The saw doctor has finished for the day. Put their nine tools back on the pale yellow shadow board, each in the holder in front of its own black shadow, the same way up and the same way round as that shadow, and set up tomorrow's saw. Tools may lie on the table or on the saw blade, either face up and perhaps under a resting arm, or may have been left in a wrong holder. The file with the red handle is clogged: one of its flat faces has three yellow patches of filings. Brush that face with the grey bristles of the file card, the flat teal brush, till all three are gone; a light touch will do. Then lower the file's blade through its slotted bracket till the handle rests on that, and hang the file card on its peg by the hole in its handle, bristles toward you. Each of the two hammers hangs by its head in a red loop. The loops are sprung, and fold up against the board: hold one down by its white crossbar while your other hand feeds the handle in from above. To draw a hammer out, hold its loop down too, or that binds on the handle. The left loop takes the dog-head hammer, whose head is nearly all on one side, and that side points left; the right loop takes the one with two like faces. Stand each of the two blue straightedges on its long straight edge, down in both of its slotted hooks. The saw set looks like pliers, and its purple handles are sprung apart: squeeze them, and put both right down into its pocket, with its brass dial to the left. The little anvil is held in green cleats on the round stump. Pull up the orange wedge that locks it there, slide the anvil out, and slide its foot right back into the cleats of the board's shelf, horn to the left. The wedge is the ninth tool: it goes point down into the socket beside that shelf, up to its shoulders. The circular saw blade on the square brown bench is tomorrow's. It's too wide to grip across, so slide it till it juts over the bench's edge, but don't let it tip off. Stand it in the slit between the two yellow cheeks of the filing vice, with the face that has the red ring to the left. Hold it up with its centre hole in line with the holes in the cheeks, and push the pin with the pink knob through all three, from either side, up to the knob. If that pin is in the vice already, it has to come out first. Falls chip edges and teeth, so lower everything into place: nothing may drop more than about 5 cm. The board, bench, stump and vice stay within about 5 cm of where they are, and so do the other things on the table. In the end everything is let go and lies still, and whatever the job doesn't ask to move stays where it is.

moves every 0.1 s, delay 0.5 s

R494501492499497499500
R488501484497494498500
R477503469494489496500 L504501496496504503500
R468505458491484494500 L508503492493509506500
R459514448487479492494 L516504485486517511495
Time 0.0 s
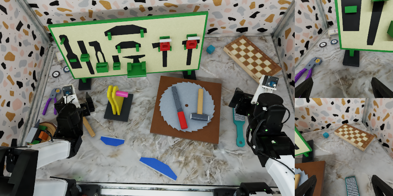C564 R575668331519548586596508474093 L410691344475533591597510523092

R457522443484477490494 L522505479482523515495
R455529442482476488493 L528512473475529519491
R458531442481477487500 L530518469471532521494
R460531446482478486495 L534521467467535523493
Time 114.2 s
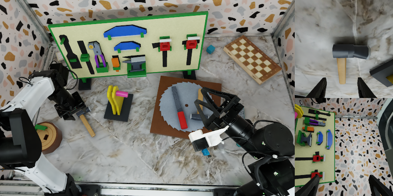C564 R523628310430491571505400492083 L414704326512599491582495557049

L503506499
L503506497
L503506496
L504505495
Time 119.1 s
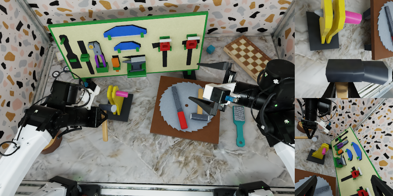C564 R520626319410518540522440577091 L451673314549581533587460471018

R500501493495497502500 L578433522552544480490
R500501494495498501500 L578426520554544478490
R500501496496498501500 L572429515552542478490
R500501497 L565436510549540479490
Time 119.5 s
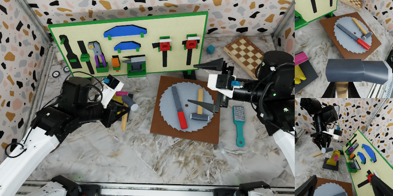C564 R518626317406518528519460590091 L472662317574560532559466427018

L551449506541534482490
L540459503534528485490
L524473500524519489490
L513484498516512492490
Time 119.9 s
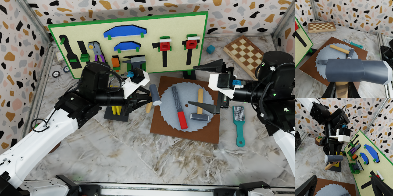C564 R518626316405518525518464591091 L495650322592537515519492402019

L507491499511507494490
L505494501508504495490
L505495502507503495490
L506495503506503495490
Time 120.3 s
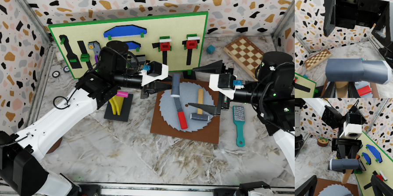C564 R518627315404518524517466592091 L510637325598521495490523403019

L505496503506503496490
L504498503504502497490
L502497502503501498490
L501495501503500498490
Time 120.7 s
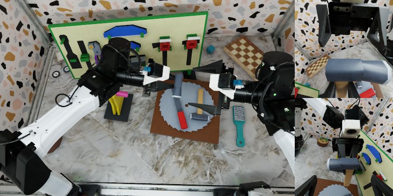C564 R518626315404517524517466592091 L512634324598519490485530406019

L500496501
L500498501
hold
hold
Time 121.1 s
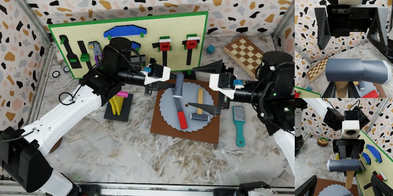C564 R518626315404518524517466592091 L513634324598517488483533407019

hold
R495500502501501498500
R490500503502501497500
R487501504502501496500
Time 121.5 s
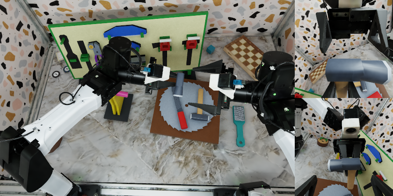C564 R518627315404518524517466592091 L513633324598515489484536408019

R484504504502501496500
R485505505501501496500
R485505505501502497500
R485504506502502498500
R485503506
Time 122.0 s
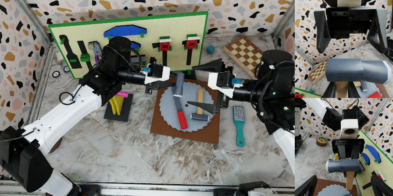C564 R517626316405518524517465592091 L513633324598515489484536408019

R489502506
R494502505
R497502503
R498501502
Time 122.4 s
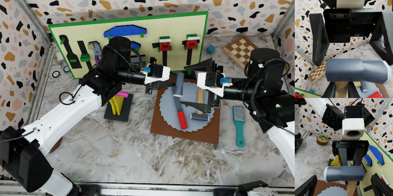C564 R512627317405521523515464592091 L513633324598515489484536408019

R498502501
R498502500
R498502500500500500460
R499503500499500500460
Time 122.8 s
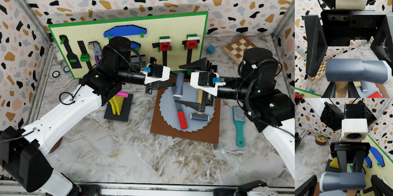C564 R509628318406522525515463591091 L513633324598515489484536408019

R500503500499500500460
R501502502500501500460 L500501498
R501502502500501500460 L500500498
R501501502500501500460 L500500498
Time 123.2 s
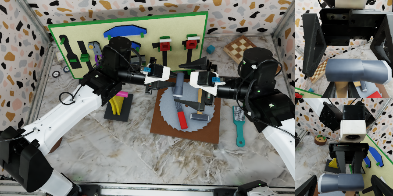C564 R509627318406522525516462591081 L513633325598515489484536408019

L501500498
L501499498
L501499498
L501499498
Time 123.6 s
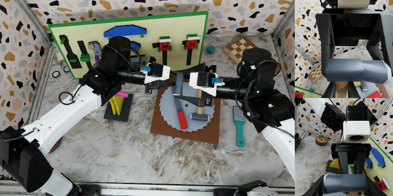C564 R509628318405521524515463592063 L513634325598516489484535408019

L500500498
L501499498
L501499498
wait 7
L500500499500501500530
L500500499500501500530
L500500499500500500525
R499497497 L498501501
R499497497 L498501501
R499497498 L498501501
R499497498 L498501501
